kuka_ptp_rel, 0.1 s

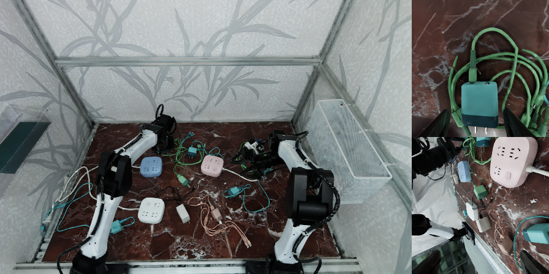R joints -5 105 78 -66 -57 0, 341 -197 166, 5 84 -54, -9 -53 -84, 93. L joints -20 144 124 -49 -13 -28, 544 138 35, 39 9 -91, 17 -98 -2, 62. Camera -113 -64 902, 64 -1 -77, -1 -100 0

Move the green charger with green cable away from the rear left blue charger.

R: GRIP(94.0)
L: PTP_REL {A1 -0.31, A2 -4.27, A3 -3.93, A4 0.01, A5 -0.17, A6 -0.28}
L: GRIP(62.1)
